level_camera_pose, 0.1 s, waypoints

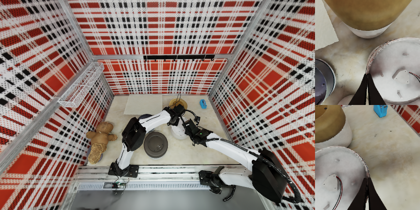R 265 694 327, 25 75 62, 92 1 -39, 4. L 117 694 392, 14 93 34, 92 0 -39, 3. Camera 796, 0 77 64, 100 1 0
R566673332525575562592501461004 L529673348514593534592500461003

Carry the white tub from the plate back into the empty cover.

R567673331526575561592500461024 L529673348514593533592500461024
